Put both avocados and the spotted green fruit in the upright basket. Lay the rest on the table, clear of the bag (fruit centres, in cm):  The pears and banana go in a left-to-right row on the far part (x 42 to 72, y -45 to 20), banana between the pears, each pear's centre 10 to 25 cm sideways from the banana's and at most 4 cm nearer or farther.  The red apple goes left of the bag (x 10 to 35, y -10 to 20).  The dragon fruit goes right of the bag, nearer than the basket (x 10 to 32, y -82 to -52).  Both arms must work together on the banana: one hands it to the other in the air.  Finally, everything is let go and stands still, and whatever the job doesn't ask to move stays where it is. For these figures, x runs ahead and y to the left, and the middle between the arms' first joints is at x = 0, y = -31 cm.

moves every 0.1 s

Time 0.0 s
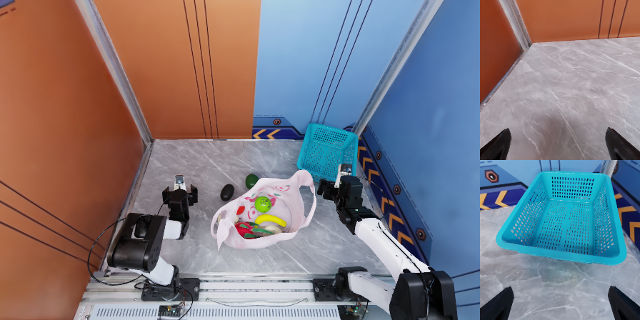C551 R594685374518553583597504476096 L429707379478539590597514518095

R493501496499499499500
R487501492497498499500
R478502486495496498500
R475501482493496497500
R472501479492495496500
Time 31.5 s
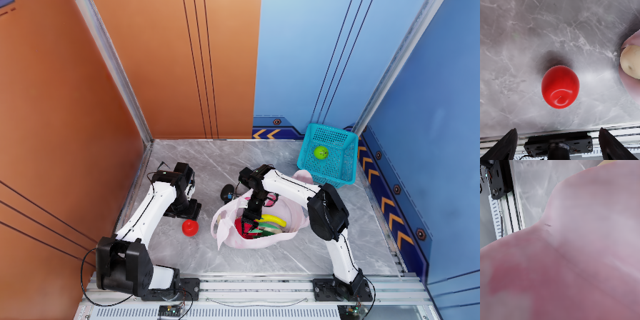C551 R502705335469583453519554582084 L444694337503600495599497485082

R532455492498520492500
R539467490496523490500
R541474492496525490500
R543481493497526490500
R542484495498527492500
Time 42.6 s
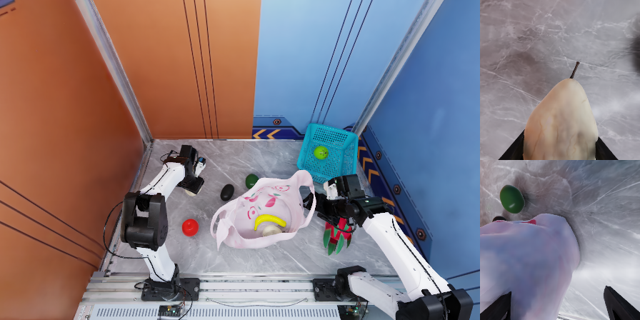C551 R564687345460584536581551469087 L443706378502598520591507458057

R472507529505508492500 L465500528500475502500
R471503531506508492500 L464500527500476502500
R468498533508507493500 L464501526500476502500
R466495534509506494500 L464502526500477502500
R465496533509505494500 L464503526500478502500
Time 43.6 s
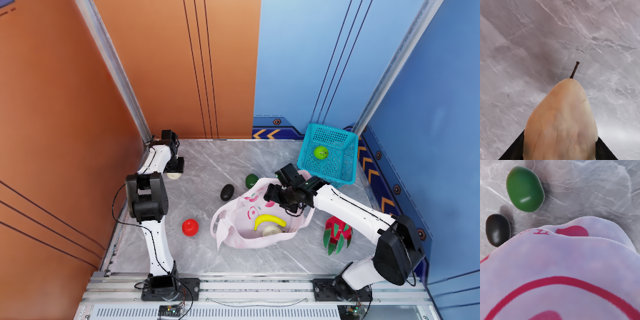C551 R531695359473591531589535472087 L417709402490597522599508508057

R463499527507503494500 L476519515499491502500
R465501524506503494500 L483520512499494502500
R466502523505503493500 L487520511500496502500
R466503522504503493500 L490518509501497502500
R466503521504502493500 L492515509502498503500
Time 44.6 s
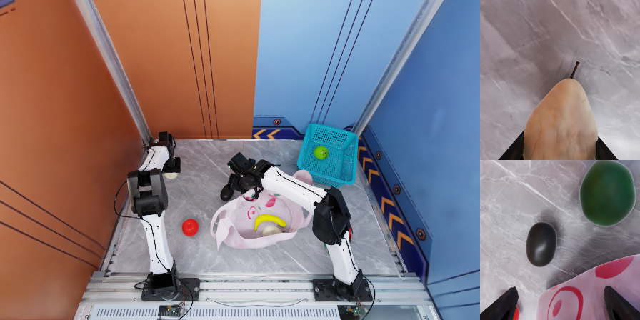C551 R497699374479593529593528477087 L412716406489597522599508513057

R487504509503503493500 L496509498498498502500
R490503508503503493500 L497507499
R487501510504503494500 L498505499
R488504508504502494500 L499502499
R492505506504503494500
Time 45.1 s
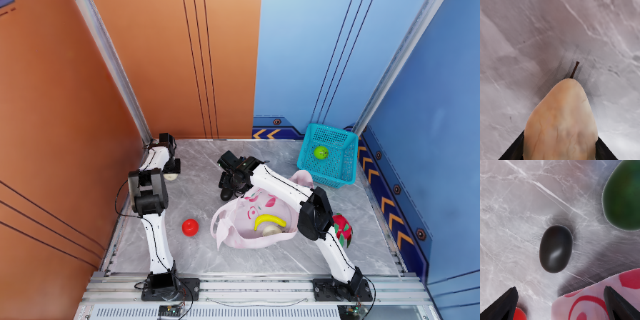C551 R490701376481594528594525477087 L411718406487597521598510514057

R494504506504503494500
R495502506504503495500
R499501505504503495500
R499501505504503495500
R498502505504503495500
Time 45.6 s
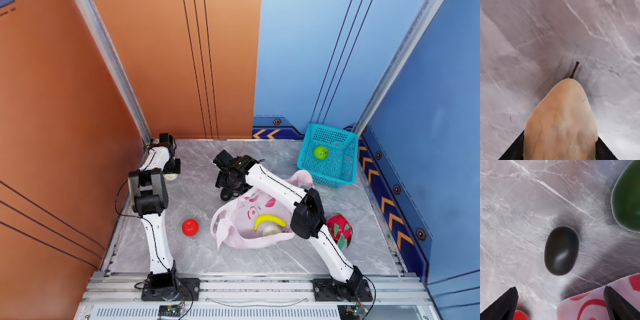C551 R487701378483595527594524477087 L411719406487597521598510515057

R495502506505502495500
R496504505505502495500
R499503503504502495500
R502502503504503496500
R503500504505503496500
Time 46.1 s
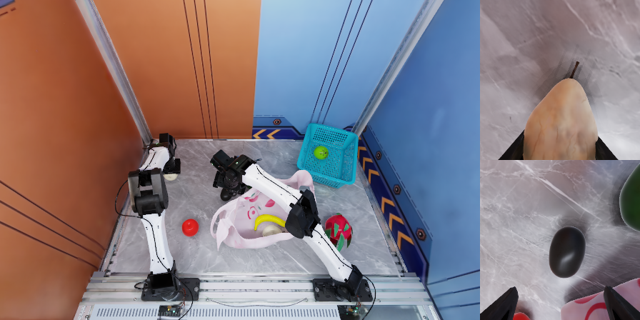C551 R485702378483595527595523477087 L411719406487597521598510515057

R502500504505503496500
R503500504505503496500
R502500505505503496500
R502501504504502497500
R501501503503502498500
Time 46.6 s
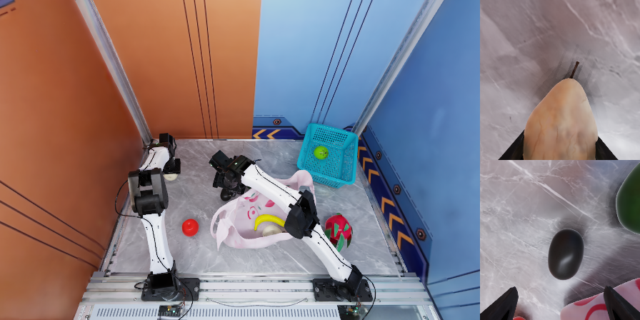C551 R485702379486594530595521477087 L411719406487597521598510515057

R502500502
R501501502
hold
hold
hold
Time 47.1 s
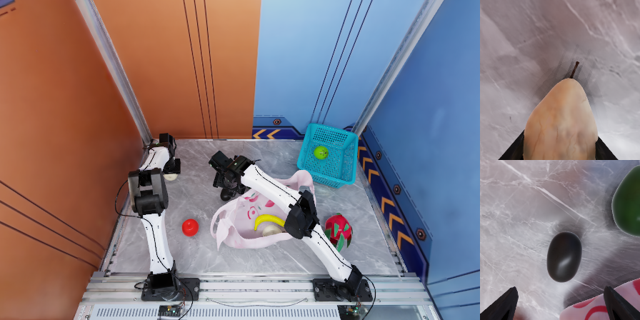C551 R486702379487594531595521476087 L411719406487597521598510515057

hold
R499506501498502502500 L500500500500500500524
R499512502496505504500 L500500500500500500524
R499518503493509506500 L500499500500500500515
R498521503490511508500
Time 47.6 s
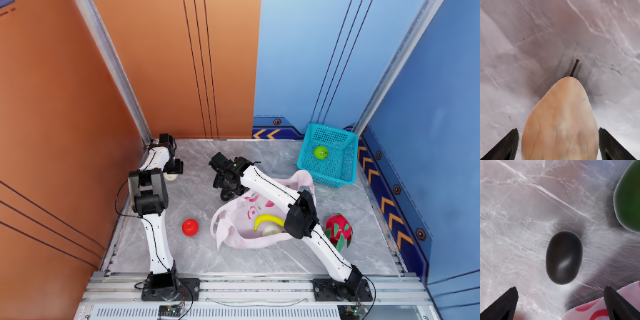C551 R485705379487595530593522471087 L411719406487597520598510515080

R496524504489512509500 L503493499
R497528506488513509500 L505487497
R496528507491509507500 L509478494
R494526507494506506500 L511469491
R492520506497502505500 L516459490503501500500
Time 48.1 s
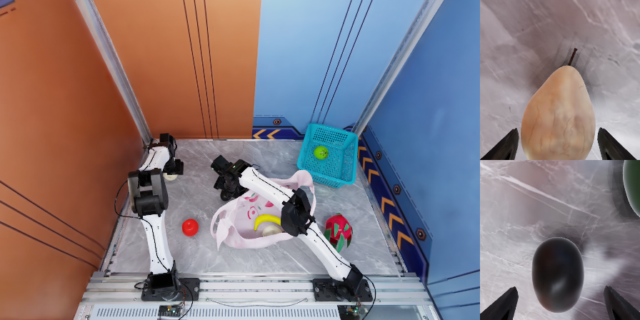C551 R485716381485596522588523458087 L413716403487598518598510515080

R491517505498501505500 L518454489503503500500
R495515503498500503500 L513465492502502500500
R497516501497500502500 L512471492501503500500
R498513501497500501500 L511475492501503500500
R498510501497500502500 L510475494502503500500
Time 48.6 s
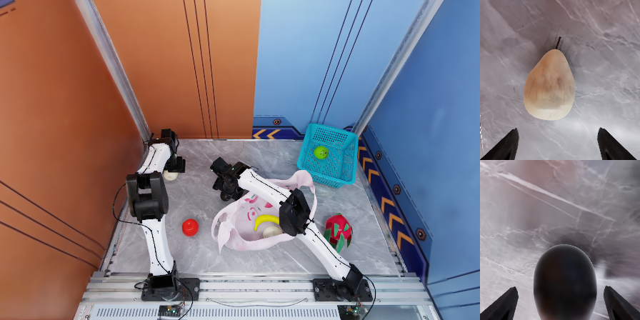C551 R483720382484596523587525458087 L417707399488598518599510512080

R499508500 L510471496503503500500
R498502501 L509473497503503500500
L508477498503503500500
L508478500503503500500
R500500500498500502495 L507476501504503500500
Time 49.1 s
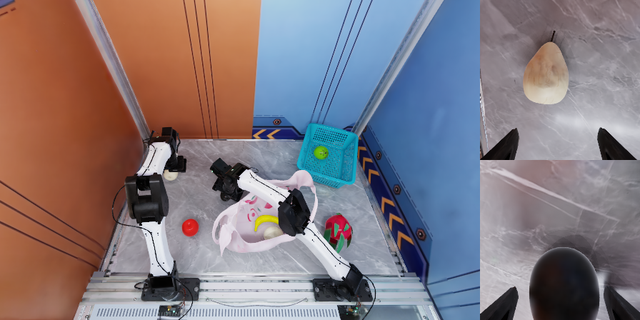C551 R483722382483596522587525458086 L419703397488598517599510510080

R500500500498500502495 L507475501504503500500
R501500500498500501490 L507474502505503500500
R501500500499500501490 L506474503505503500500
R501500500499500500490 L505477505506503500500
R501500500500500500490 L504479506505503500500
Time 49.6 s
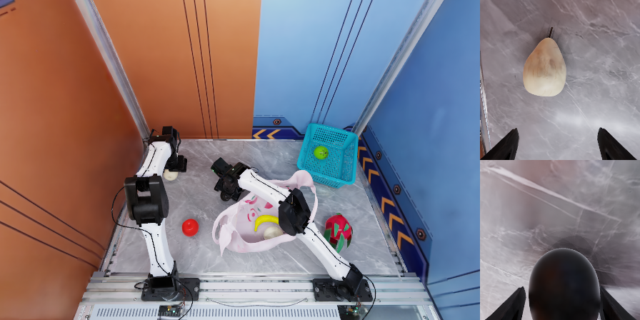C551 R483722382482596521587526457069 L420700395488598517599510509080

R500499500500500500490 L504481506505502500500
R500499500500500500490 L504482506505502500500
R500499500500500500490 L504483507505502500500
R500499500500500500490 L504483507505502500500
R500499500500500500490 L503484506505502500500
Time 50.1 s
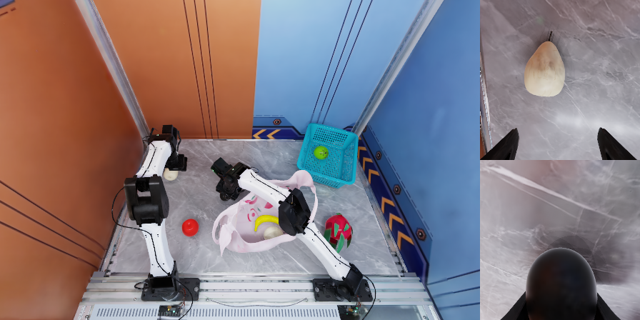C551 R483722382482596521587526457051 L421698396488598519599510508080

R500499500500500500490 L502488504504502500500
R500499500500500500490 L501495502
R500499500500500500490
R500499500500500500495 L500503502
R500499500500500500495 L500503502
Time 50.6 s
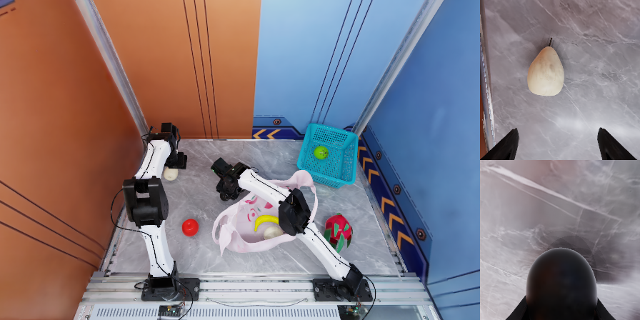C551 R483722382482596521587526457047 L421695397489597521599510507080

R500499500500500500495 L500503501
R500499500500500500505 L500503501
L500503501
L500503500
L500503500
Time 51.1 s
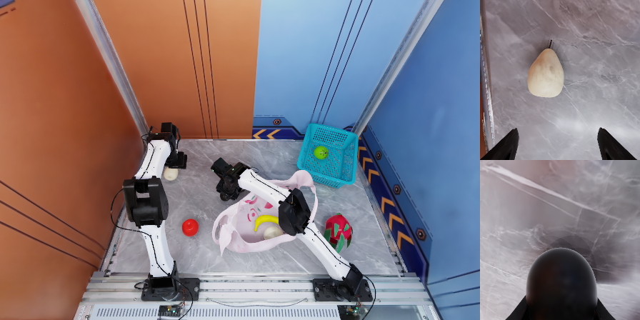C551 R483722382482596520587525457047 L421695397489597522599510507080

L500503499
L500503499
R502493502 L500503499
R504486502 L500503499
R509477504 L500503499
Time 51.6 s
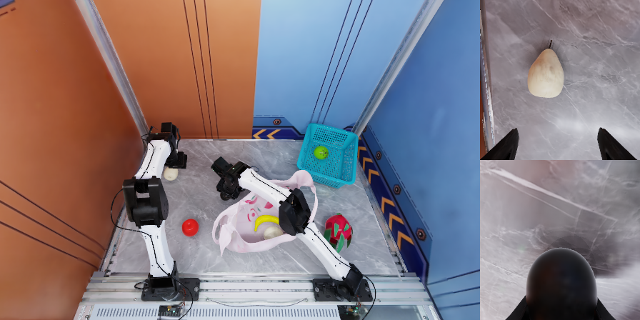C551 R483720382482596520586525457047 L421695397489597522599510507080

R512469504 L500503499
R518463505501500499500 L500503499
R523457506502499498500 L500503499
R528453507503498498500 L500503499
R532451508503497498500 L500503499
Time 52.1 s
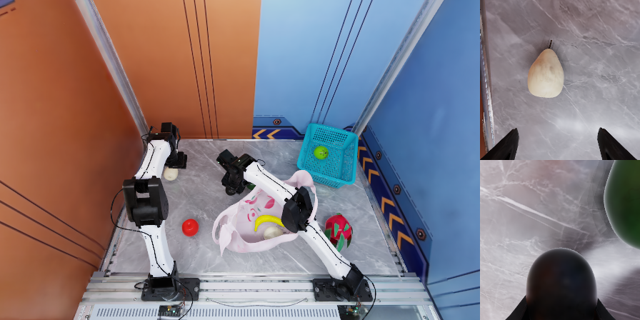C551 R491713385485597519586522454047 L421695397489597522599510507080

R536450509504497498500 L500503499
R539454510505497498500 L500503499
R541461509504497497500 L506502496499500500514
R542468508504497496500 L512502492499500500514
R542474510504496496500 L520501487500501499508
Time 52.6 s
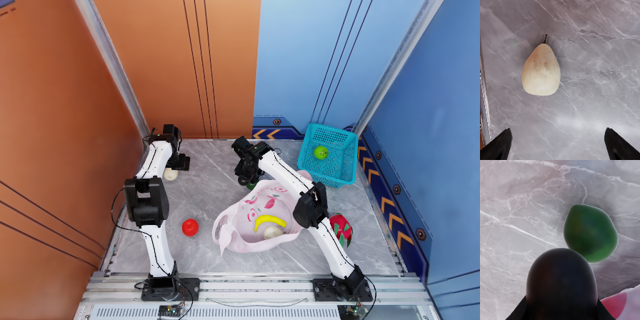C551 R505701390487597521586522454047 L423698395489598519599510505093

R543478509504496495500 L525497483
R543477511505496496500 L529489481504500498500
R542476513506496496500 L531482482506499498500
R541475514506496496500 L533483482506499498500
R541475515507496496500 L533487481505499497500
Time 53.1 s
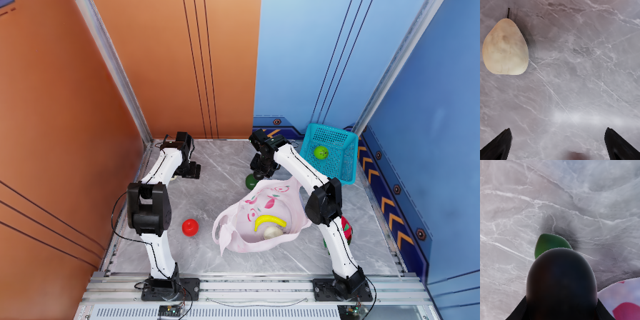C551 R521697394490597521587518454047 L435699387491598518600509501094

R542477513506496495500 L533491479504498497500
R543478511505496495500 L533491478503498497500
R543478511506496495500 L533491479503498496500
R544479509505496494500 L534490479504499496500
R544479509505496494500 L533491478504499495500
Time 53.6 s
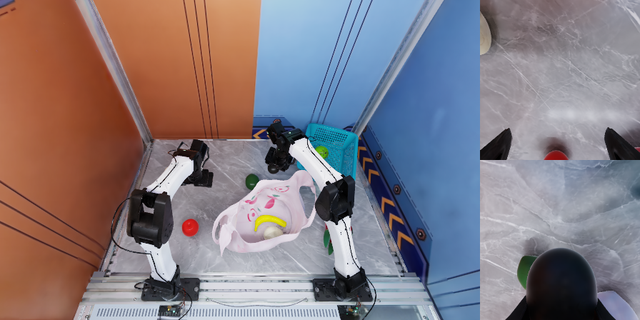C551 R539693401494597524588516455047 L450700377495598518600506498094

R543478510505496494500 L533492477503499495500
R544478509504496494500 L534492478503498495500
R544477509504496493500 L534493478503498495500
R543473510506496494500 L534494478503498495500
R542472511506496494500 L534494478502499495500
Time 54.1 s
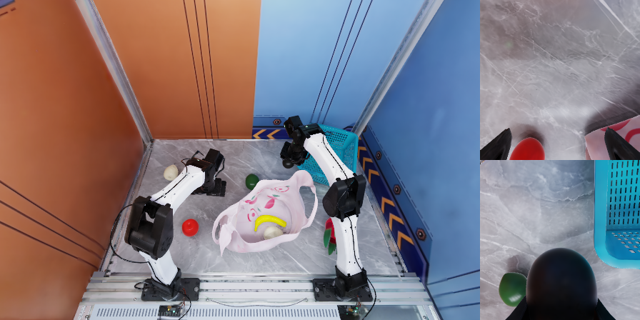C551 R554690405498597525588513455047 L463701368499598519600502494094

R542474510505496494500 L534493478502499495500
R542473510506496494500 L534494478502498495500
R543478511504496493500 L533494476502498495500
R543484509502496493500 L533494477502498494500
R542487511502496493500 L533494477502498494500
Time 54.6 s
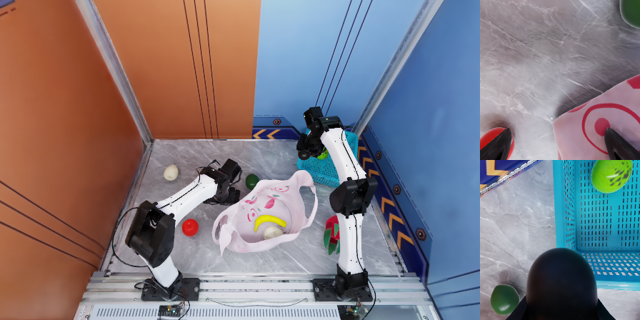C551 R572680411502595532589513456047 L479701357504598519599497490094

R542496510500496492500 L533495478502498494500
R542506509499496492500 L533495477502498495500
R542510510499496493500 L533495477502498495500
R541514510499496493500 L533495478502498495500
R540518513500496493500 L532495479501498495500
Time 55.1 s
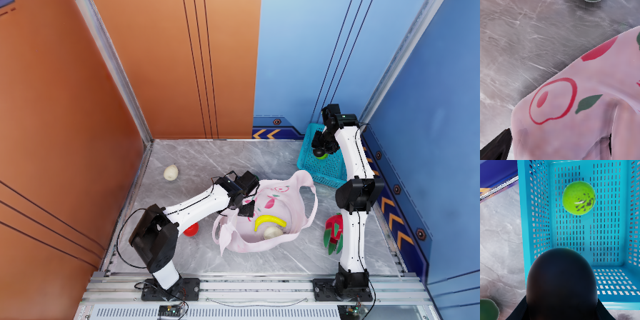C551 R589681414507595532590508456047 L494702347510598519599493486094

R535526515501496494500 L532496479501498495500
R532532516502496494500 L532497479501497496500
R527536515503496494500 L534498480501497496500
R524529517506496494500 L535499481501497496500
R521522518509497494500 L536498484502497496500
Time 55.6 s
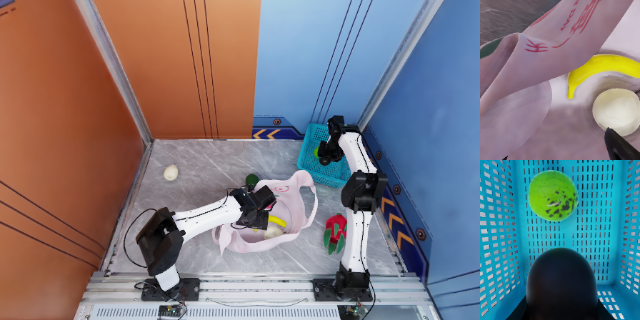C551 R601699416510596525590502457047 L507703335514597517598489483094

R519517519511497494500 L536496486503497496500
R517516517511497494500 L534494488503497496500
R516513516511498494500 L531494490503497497500
R512500515511498495500 L521494496503496498500
R511496515510498496500 L517495498503496498500
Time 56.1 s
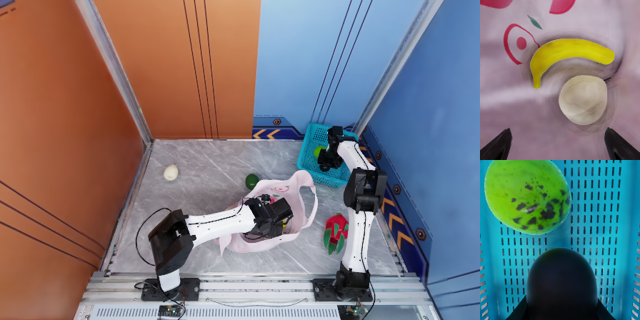C551 R606713418512596527591500458047 L518704328518597518597485481094

R510496514509498496500 L514495499502496499500
R510500510507498496500 L514495499502497499500
R509505506505499497500 L514495499502497499500
R508505505504499497500 L510495499502497500500
R507504505504499497500 L508495501502498500500
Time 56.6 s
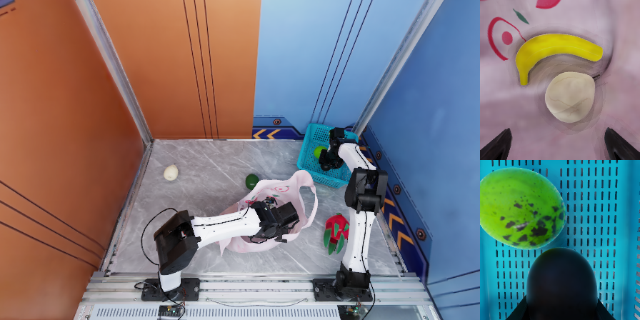C551 R608715420513594532591501458047 L523704326519597518597484482094

R506505505503498497500 L507495501502498500500
R505507504503498497500 L504495502502498500500
R505509503502498498500 L503496503502498500500
R505512502 L502496504502498500500
R505510502 L502496505502498501500
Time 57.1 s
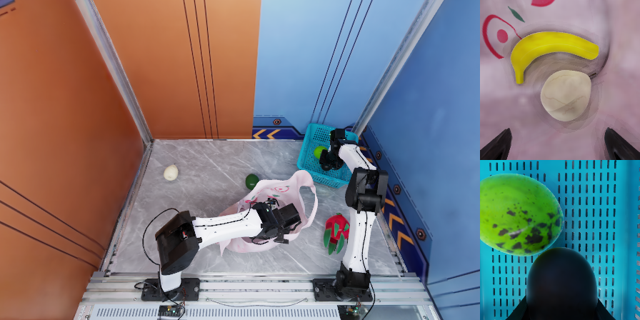C551 R610716422514593534591501459047 L524704325520596518597484482094

R503509501 L502495505502498500500
R502509500 L502495505502498500500
R501509500 L501496504
R501509500 L500498502
R501509500
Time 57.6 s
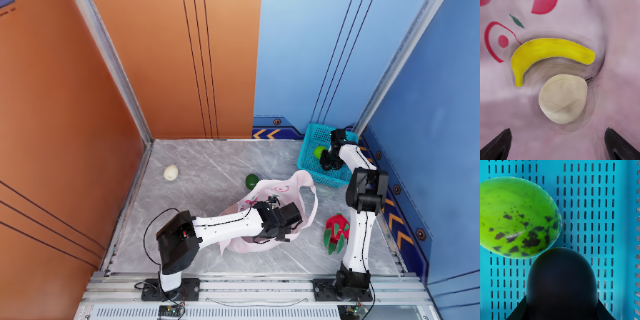C551 R610717422514593535591501459047 L525703326520596520597483483094

R500508500 L498501500
R501505500
hold
hold
hold
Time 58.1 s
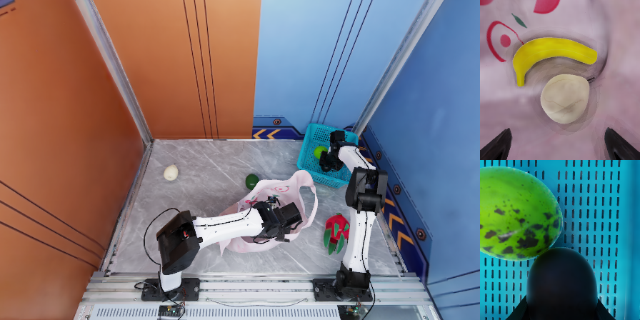C551 R610718422514593535592501460047 L525703326519596520597484484094

hold
hold
hold
R500499499500501499526 L501502500501504502500
R500499500500501499526 L502504500501508503500
R500498500500501500516 L503507500502514504500
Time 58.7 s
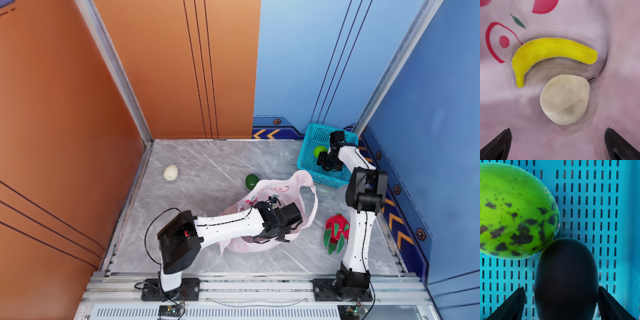C551 R611719422515593534592500460072 L525704326518596520597485481094

R499498500 L504508500503519505500
R498491499 L504508500503524506500
R497484497 L506509501503527506500
R496473493 L507510501503528506500
R494463490 L508510502503528505500
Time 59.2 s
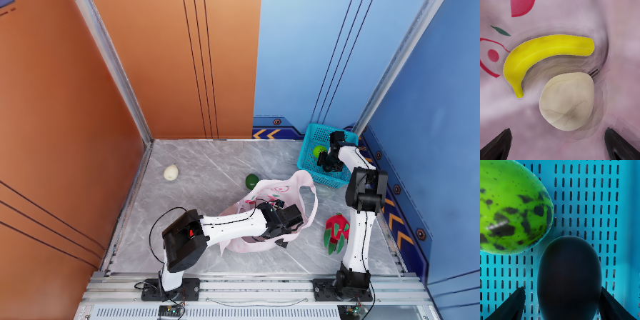C551 R610719420515593532592499460072 L524708327514597518590495456094

R490450487502499500500 L509514503502523503500
R487440485503498500500 L511519504502517501500
R482440480504497500500 L510522505501511500500
R476448475502495500500 L509525504500507499500
R471460470500493500500 L505523503499505499500
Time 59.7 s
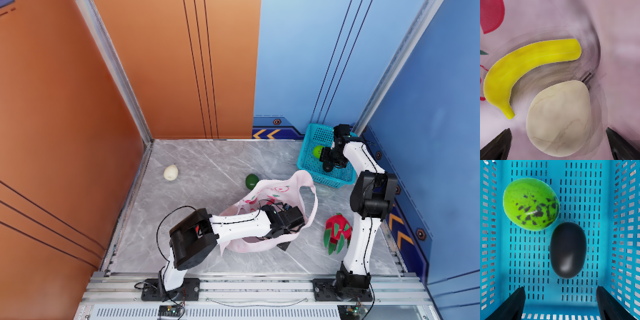C551 R607702415514592536593500462072 L527714328514597518581499442094

R470468470499493500500 L503521502499503499500
R478478477499495500500 L501515501
R480480479500495500500 L500510501
R482482481500495500500 L499508500
R482483481500496500500 L498507500
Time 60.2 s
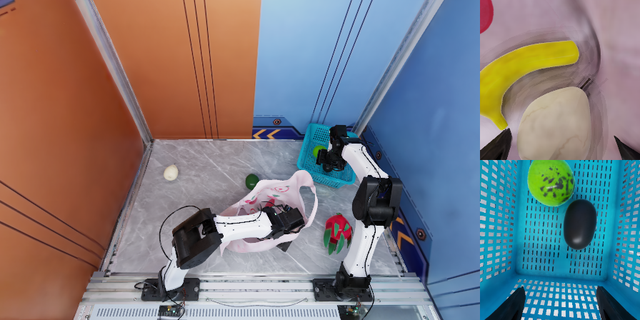C551 R599698407512593535594500467072 L529716329516597518581498441094

R482480485501496500500 L497508500498502500495
R484481486502496500500 L497508499498502500495
R487484486501497500500 L497507499498501500490
R489486487 L499504499499501500492
R489486490 L501502500500500500490
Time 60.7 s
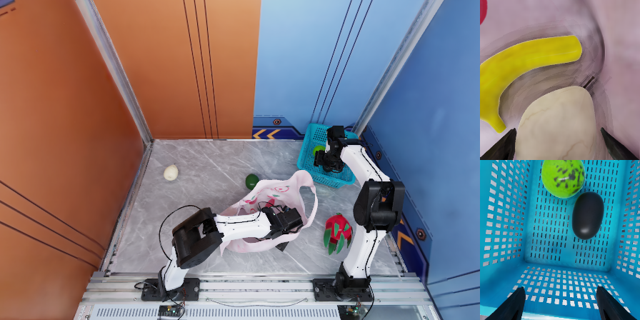C551 R595695404511593535595500470072 L528718329516597517580498440083

R489486489 L501501500500500500490
R489486488501498500500 L500500500500500500490
R490486489 L500500500500500500490
R493487491 L500499500500500500490
R494488493 L500499500500500500490
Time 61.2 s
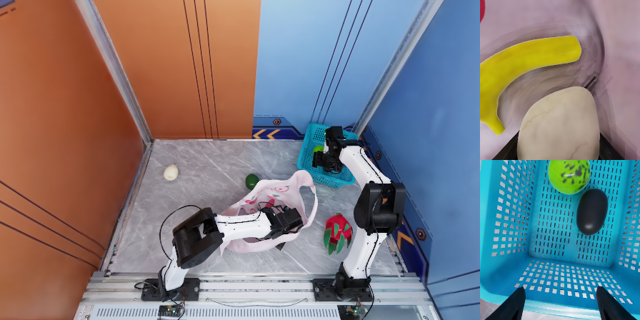C551 R592694402511593536596499472072 L528719329516597517580497440064

R496489494 L500499500500500500490
R496489494 L500499500500500500490
R496489494 L500499500500500500490
R496489494 L500499500500500500495
R496490495 L500499500500500500495
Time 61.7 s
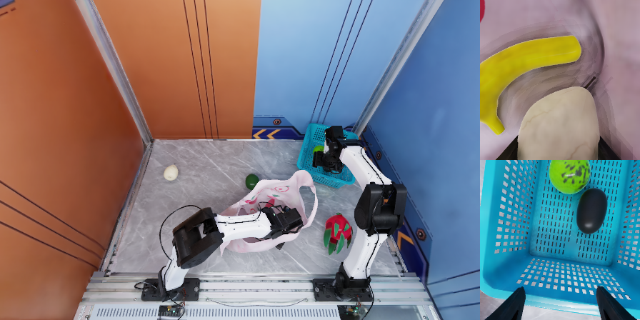C551 R592693401511593536596499473072 L528719329516597517580497440060

R497494497 L500499500500500500495
R499499498 L500499500500500500505
R500503499 L500499500
R500503500 L500499500
R500502500
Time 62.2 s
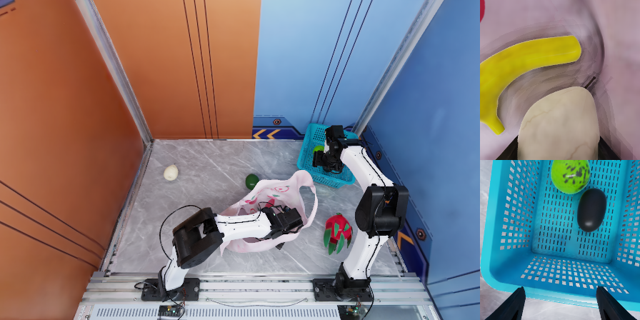C551 R591691400511592537596500472072 L528719329516597516580497440060

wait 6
L498493502
L497486505
L494478510
L492470515
L488466522501499498500
L485464527502499498500
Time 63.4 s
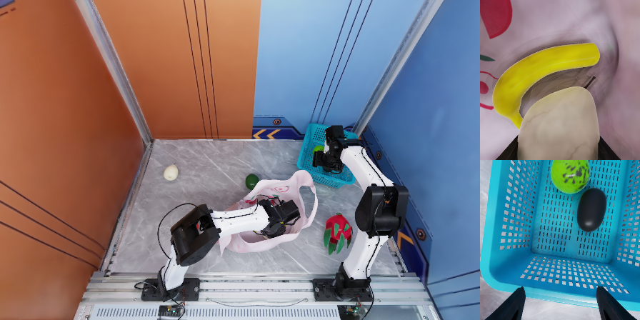C551 R591691400511592536596500472072 L525715333513598515581499441060

L482466531502499497500
L481470532502499497500
R496500495500497501495 L480475532501499498500
R491499489499495501495 L481477532
R485496481499490502490 L482478533502500497500
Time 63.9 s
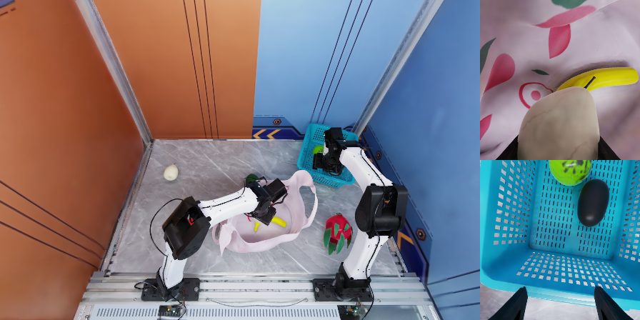C551 R591694397511594533596499473066 L515708348512598516584498445060

R479487478501486503493 L481481533502499497500
R475481473502481504500 L481483534502499497500
R472481471502478504500 L482484535502499497500
R470486468502474505500 L483486535502499498500
R468491466501472505500 L483489535501499499500
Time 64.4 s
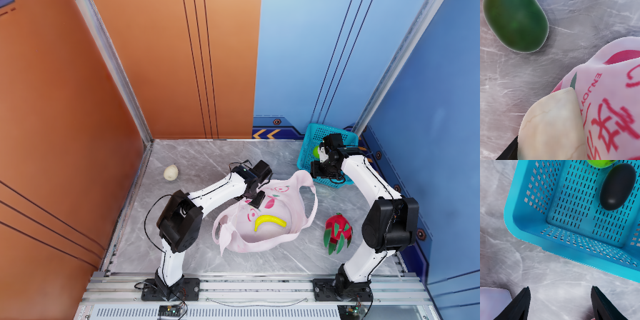C551 R582691386501594534600501494061 L506703362513597518586497450060

R469493467502470506500 L482494534500499499500
R468493470503470507500 L481497534500499500500
R469494471505470507500 L480498533500499500500
R468495472506469507500 L481496534500499500500
R468496473507469507500 L481495534500499499500
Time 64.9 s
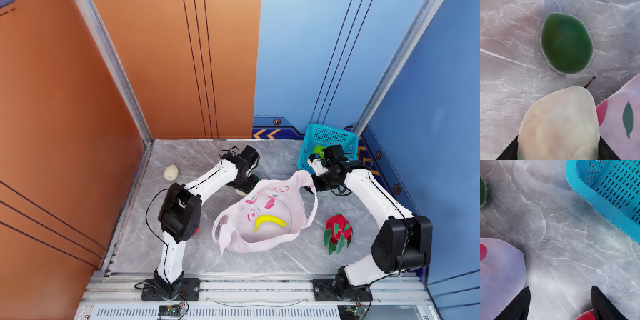C551 R572691372486594532596506526061 L497702377512598518589498454060

R468497474508469508500 L481495535500499499500
R468499474509469508500 L480498534500499499500
R468500474510470509500 L481500534500499500500
R467501474511470509500 L481503533500499500500
R466501474512470510500 L482505533
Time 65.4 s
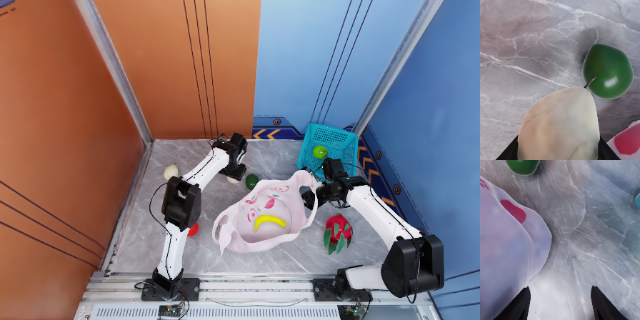C551 R563695359470590530582509556061 L488702392511597519591498458060

R466502474513471510500 L482510532500499499500
R466503474514472510500 L482513532
R468503477513475509500 L485519528500499499500
R470502480512478509500 L488522525
R477498490510484508500 L495516516
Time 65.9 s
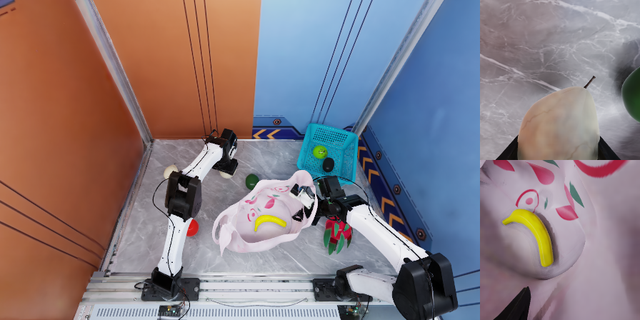C551 R553700348456585529563506577061 L479709402510598517592497462060

R480497491509487507500 L500514515
R481496493508489507500 L502511516504501498500
R482497492507490507500 L502511516504501498500
R484497493506491506500 L501513514503501498500
R486496494505492506500 L501513512503501498500
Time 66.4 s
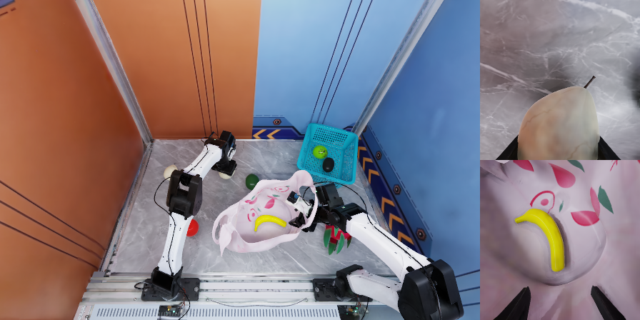C551 R549701344452582530556503583061 L478714405510598517592497461060

R487495495504493506500 L502512511503500498500
R488495495504493505500 L502511509502500498500
R489495497503494505500 L501514507
R491494498503495505500 L500517506
R492494500502496505500 L500516506
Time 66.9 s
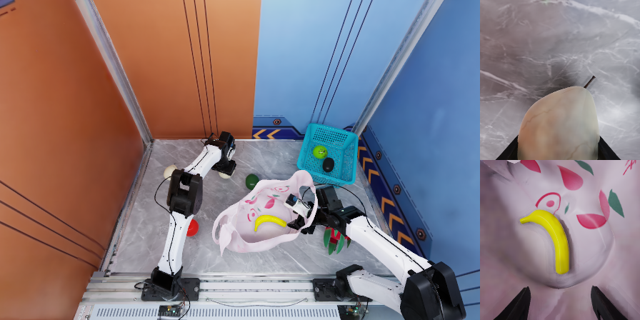C551 R548702343450581531554501584061 L478716407511598518592497461060

R492494500502496504500 L501513505
R492494499502496504500 L502510503
R493494499502496504500 L502508503
R494495500501496504500 L502508502
R496496500501497503500 L502507502
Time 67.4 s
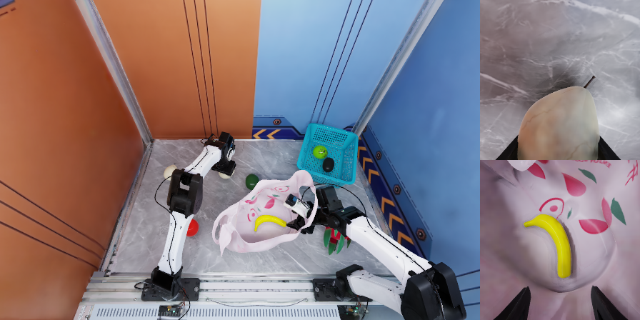C551 R546701342447579530551502586061 L478718407511598519592497461060

R498498500 L502507502
L502506502
L501505501
L501503501
hold
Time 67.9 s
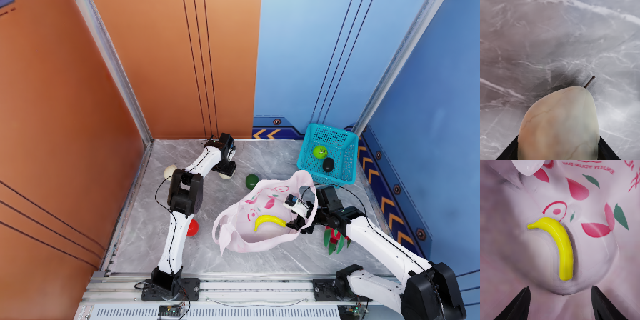C551 R545700342445578530550502587061 L478719408512597519592496461060

hold
hold
hold
R499507502 L500500499500500500527
R497513504 L500500500500500500527
R496523507 L500500499500500500517
